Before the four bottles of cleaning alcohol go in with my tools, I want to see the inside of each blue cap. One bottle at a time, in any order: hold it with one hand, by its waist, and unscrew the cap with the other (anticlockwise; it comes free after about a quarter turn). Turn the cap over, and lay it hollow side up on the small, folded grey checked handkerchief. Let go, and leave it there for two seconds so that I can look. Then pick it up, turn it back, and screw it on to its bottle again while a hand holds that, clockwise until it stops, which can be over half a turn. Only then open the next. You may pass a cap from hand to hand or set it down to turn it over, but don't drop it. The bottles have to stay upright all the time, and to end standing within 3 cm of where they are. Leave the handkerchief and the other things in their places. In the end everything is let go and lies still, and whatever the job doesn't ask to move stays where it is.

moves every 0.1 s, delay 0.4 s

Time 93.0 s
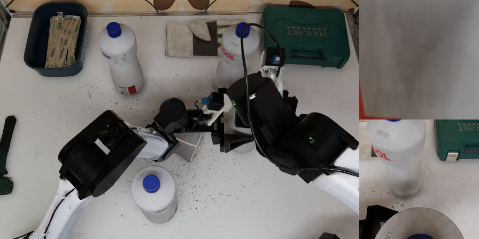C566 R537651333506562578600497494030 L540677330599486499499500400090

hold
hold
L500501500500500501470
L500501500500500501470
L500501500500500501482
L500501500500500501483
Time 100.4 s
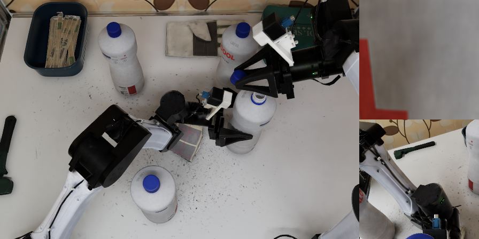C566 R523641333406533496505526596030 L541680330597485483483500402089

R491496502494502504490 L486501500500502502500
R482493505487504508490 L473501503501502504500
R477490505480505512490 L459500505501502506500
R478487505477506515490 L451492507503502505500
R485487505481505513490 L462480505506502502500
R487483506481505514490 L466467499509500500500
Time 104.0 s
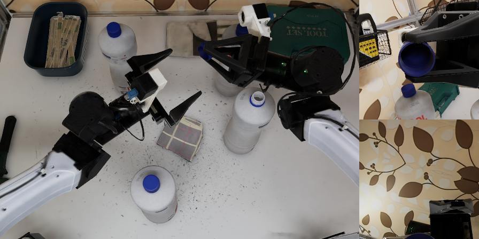C566 R506623338404479518484596524030 L499632333581486557558529424090

R503496500501503503490 L498473489506503495500
R502497500 L498473489506503495500
L498476489506503495500
L499483491504503496500
L501491494503502498500
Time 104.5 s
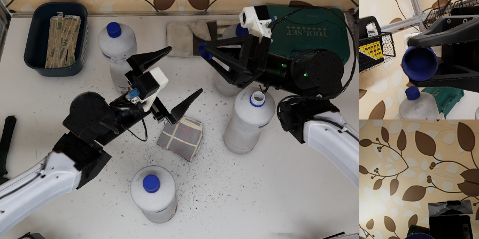C566 R507622338405477520482596522030 L499631334580486559560530426090

L502497497
L501499498
hold
hold
hold
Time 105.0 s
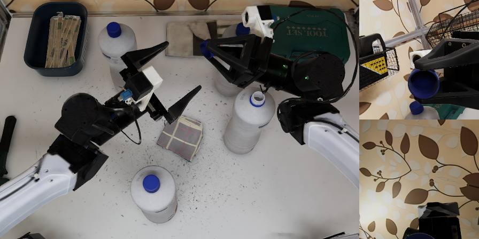C566 R507621339406475522481595523030 L499625331580479557560532427090

hold
hold
L509499506499500500478
L516496510499500500478
L517497511499500500488
L517504513497500502500
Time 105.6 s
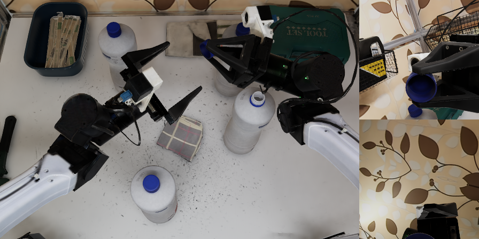C566 R507621338406475522481595523030 L499624331580479556560532427091

L515509514496498502500
L515508515496498503500
L512511513496498503500
L509512513496497503500
L509513512496497503500
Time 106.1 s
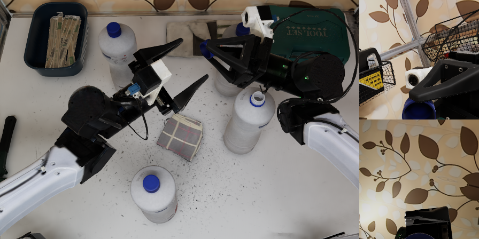C566 R507621338406475522481595523030 L504619332581475553559533426069

L510513512496498503500
L510513512496498503500
L509513512496498503500
L510513512496497503500
L508513511496497503500
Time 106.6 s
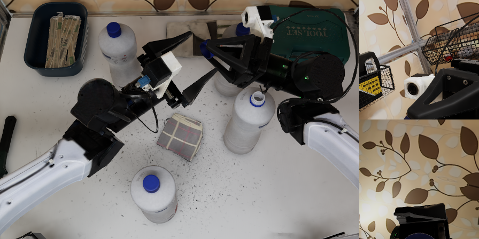C566 R507621339406476522481595523030 L508618334581475553559532426069

L506514510496497504500
L504515509496498504500
L503516509496498504500
L503515509496498503500
L503515509497498503500
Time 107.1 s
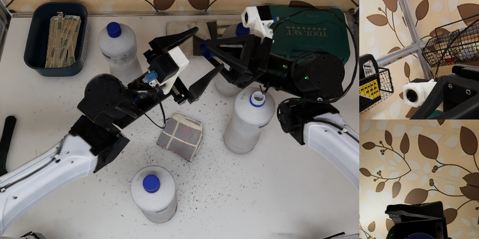C566 R507621339406476522481595523030 L510617336581475553559532426069

L502513508497498503500
L501509505498498502500
L500503502
hold
hold
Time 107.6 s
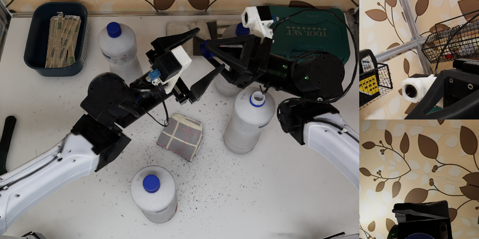C566 R507621338405476522481595523030 L510620337581478554559531425069

hold
hold
L500499499500500500460
L500499499500500500460
L500499499500500500463
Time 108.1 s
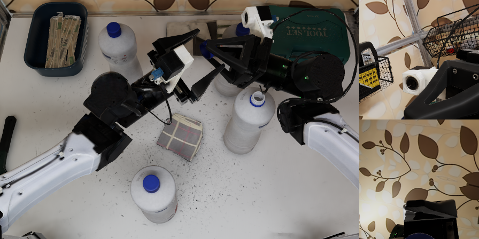C566 R507621338405476522481595523030 L510621338580479556559531426069

L500500499500501500483
L501499499500501500485
L501499499500501500485
L501500499500501500485
hold
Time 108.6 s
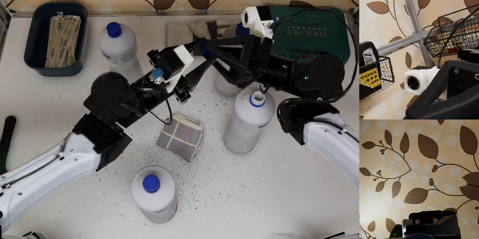C566 R507621338405476522481595523030 L510621338580479556560531426030

hold
hold
hold
R500500500500500500540
R500500500500500500540
R500500500500500500534
R500500500500500500508
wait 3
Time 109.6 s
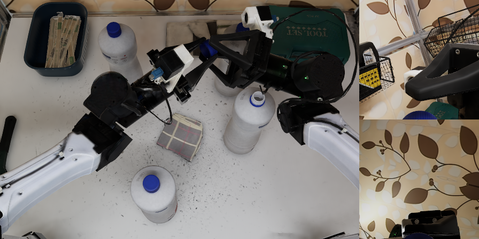C566 R507621338405476522481595523070 L510621338580479556560531426030

hold
L489500492
L479500484
L473507480496500505490
L471511479492499510490
L474520485488498515490
L479537489484498520490
L485556494480498524490
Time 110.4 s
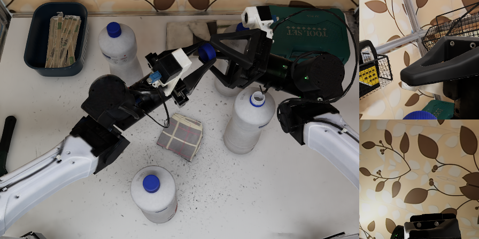C566 R507621338405476522481595523075 L508622336581481556559531425030

L487565497478498526490
L489565498478499525490
L488558498481498523490
L490539498487499517490
L492541500488499517490
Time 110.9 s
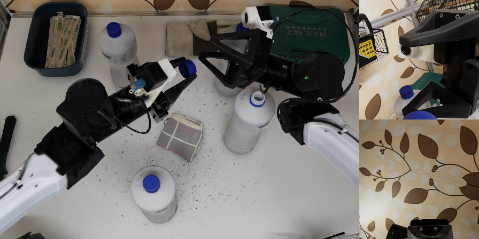C566 R507621338405476522481595523075 L501631330581507558554529421030

L493546502487498518490
L493541503488498515490
L493544503488497516490
L493544503488497517490
L494538504490498515490
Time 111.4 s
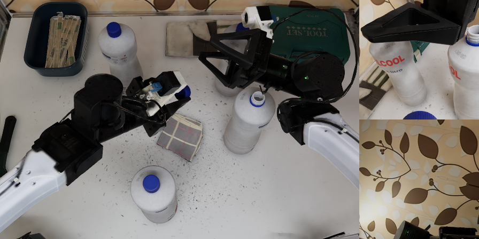C566 R507621338405476522481595523075 L499646329577534554548524416030

L494541504489498516490
L494543503488498517490
L495538503490498515490
L495541501489498516490
L495544500488498517490
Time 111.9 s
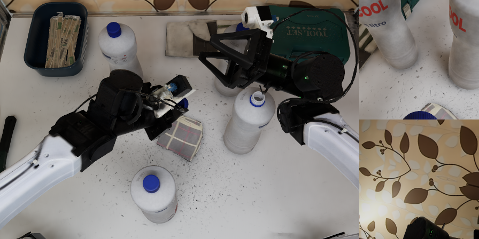C566 R507621338405476522481595523075 L498664331566559546545517413030

L496537501490499515490
L495541501488499517490
L493543500487499519490
L494534500490499516490
L492538497488499518490
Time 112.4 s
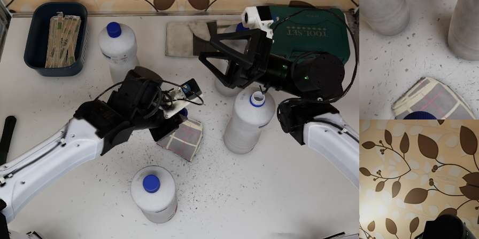C566 R507621338405476522481595523075 L498679333554576536544511411030

L491537496487499518490
L493531498489499516490
L491531495489499516490
L489527492489499515490
L490524494490499514490
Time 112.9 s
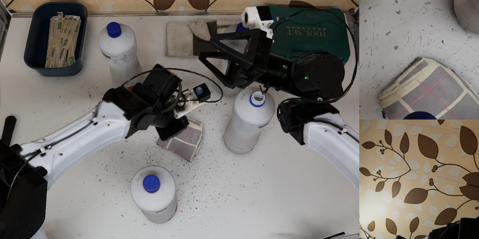C566 R507621338405476522481595523075 L499691334540588525543506410030

L490521493491499512490
L489518492494499509490
L490516492496499506490
L491515493497499505490
L492517494497499504490
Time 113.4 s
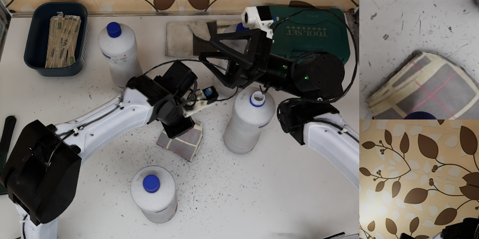C566 R507621338405476522481595523075 L499701336526596514543502410030

L492518494497499504490
L492519493497499504490
L492519493497499504490
L492517494497499504490
L492515494498499504490
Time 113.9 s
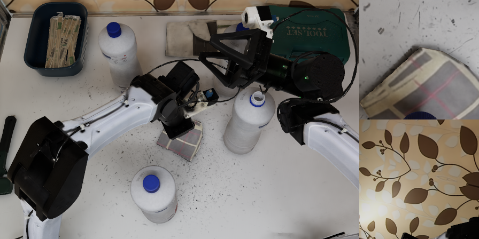C566 R507621338405476522481595523075 L499703335524596513543501410030

L492513494498499504490
L492512493498499504490
L492511493497499504490
L492512493497499504490
L492510494498499503490
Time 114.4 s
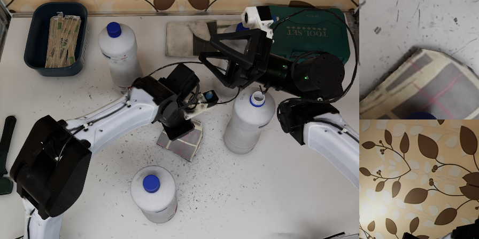C566 R507621338405476522481595523075 L499705335524596512543501410030

L494508495498499503490
L497504497
hold
hold
hold
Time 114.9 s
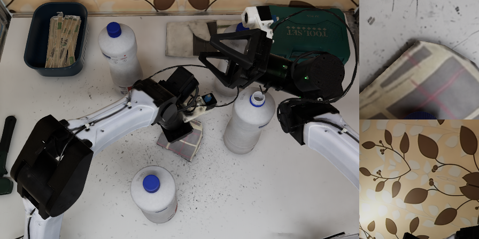C566 R507621338405476522481595523075 L497708334521597511543501410029

hold
hold
L501498501
L501498502
L501498502
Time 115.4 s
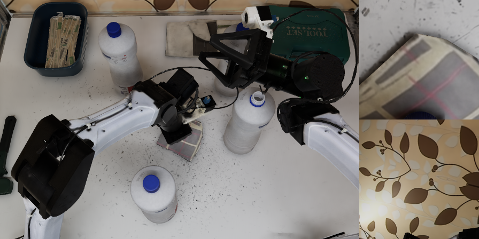C566 R507621338405476522481595523075 L497708333520597510544500410029

L501498502
L501498501
hold
hold
L500499501500500500540
L500499501500500500540
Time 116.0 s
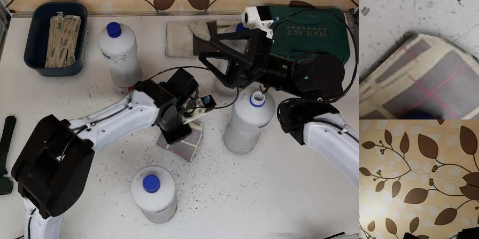C566 R507621338405476522481595523075 L497708333520597510544500410029

L500500501500500500528
hold
hold
hold
hold
L497492498
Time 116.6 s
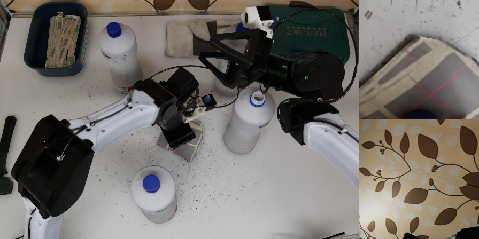C566 R507621338405476522481595523075 L497707334520597511544501410068

L495481497
L492464496
L491448496
L493452497502500497500
L494462498503500497500
L495478498
L497488498
L498489499
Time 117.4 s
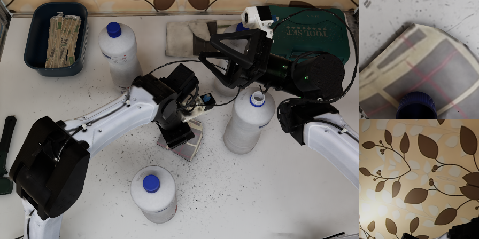C566 R507621338405476522481595523075 L495700332519598509544500410068

L499488500502501498500
L499488501502501498500
L500489501502501498500
L500493501
L501498500
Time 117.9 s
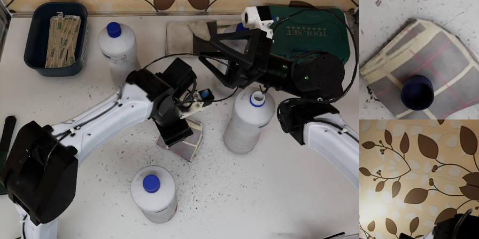C566 R507621338405476522481595523075 L494697332518598509544500410068

hold
hold
hold
hold
hold
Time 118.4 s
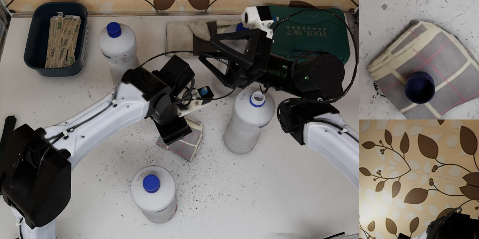C566 R507621338405476522481595523075 L494694332520597511543501410068

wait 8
L502512501
L503522502
L503529503
L502532502
L502527502
L502526501
L502524500
L501524499
L501525498497500502500
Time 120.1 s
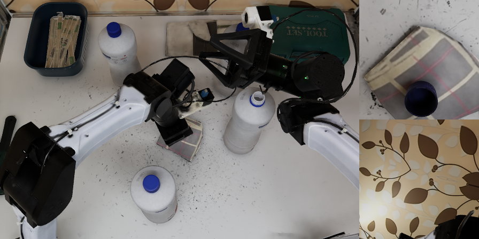C566 R507621338405476522481595523075 L495699333522597512543501410068

L501525498497500502500
L501524498497500502500
L501525497497500502500
L500522497497500502500
L499519496497500502500
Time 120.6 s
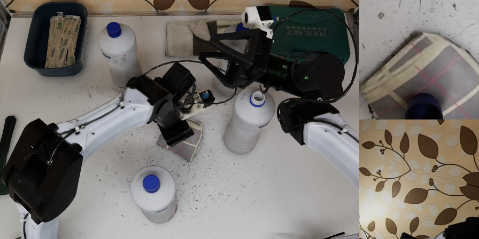C566 R507621338405476522481595523075 L496702334522597512543502410068

L499516495498500502500
L499516495497500502500
L498515495497500503500
L499514496498499502500
L499512496498500502500
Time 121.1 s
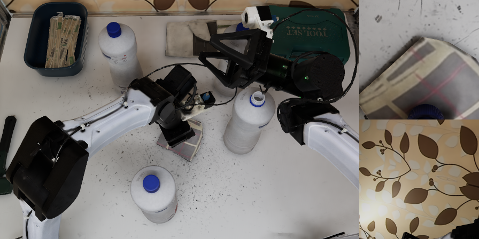C566 R507621338405476522481595523075 L497705335523597513543502410068

L498508498
L499504499
hold
hold
hold
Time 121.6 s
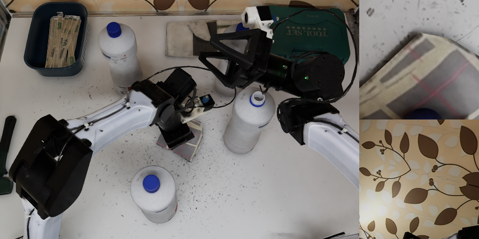C566 R507621338405476522481595523075 L496708334521597511543500410068

L500500500500499501460
L500500500500499501460
L500500500500499500463
L500500500500500500484
L499500500500500500485
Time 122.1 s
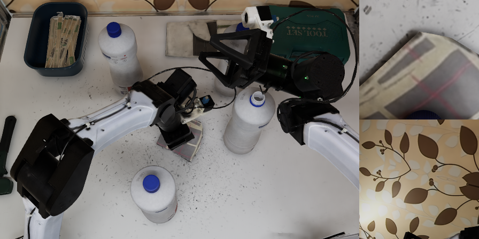C566 R507621338405476522481595523075 L496709334521597510543500410051

L499500500500500500485
L499500500500500500486
L499487500
L499475500
L499460501505500495490
L501446504510501489490
L500434505515501482490
L502428507519502478490
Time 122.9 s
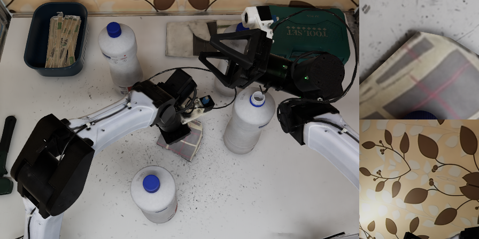C566 R507621338405476522481595523075 L496709333520598509543499410029

L502427510520502475490
L503428513521503475490
L504428513522504474490
L505426512523504474490
L505423511523505473490
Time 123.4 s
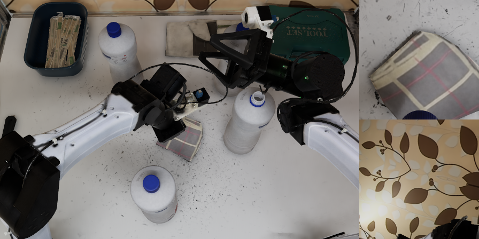C566 R507621338405476522481595523075 L494691333534591523545506411029

L506420511524505473490
L505419511524505473490
L505418510525505474490
L505419508525505474490
L504418507525504473490
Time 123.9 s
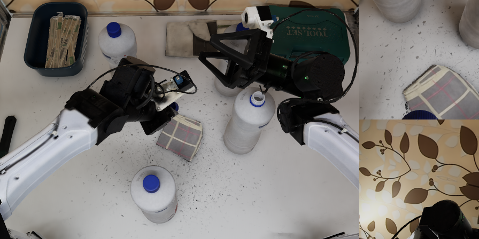C566 R507621338405476522481595523075 L492670336556572541547513413029

L504419505525504473490
L504419505525504472490
L505421503526504472490
L505422501526504472490
L506425498527503472490
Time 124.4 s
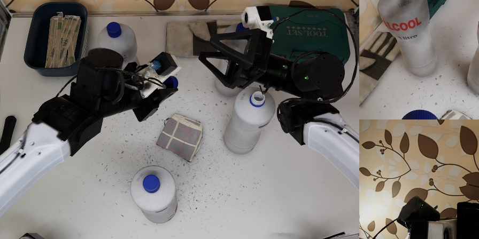C566 R507621338405476522481595523075 L492651339571547553549521416029

L506426496527503471490
L509434494527503473490
L513443493525503474490
L510457493519502481490
L503467493514501487490
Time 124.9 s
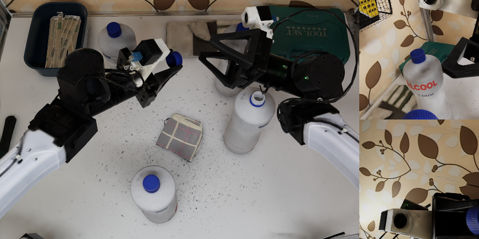C566 R507621338405476522481595523075 L495632342580510559555526421029

L496470495510499491490
L495474495508499493490
L495480497506499495490
L495483497506499496490
L496486497505499497490
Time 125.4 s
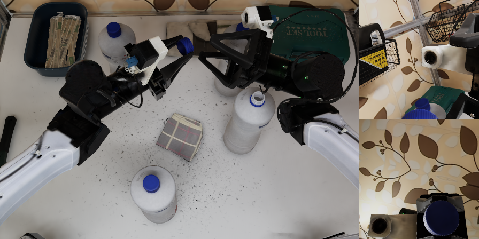C566 R507621338405476522481595523075 L500622341582486555557530423029

L497489497503499498490
L497493498
L498495498
L498496498
L499497498
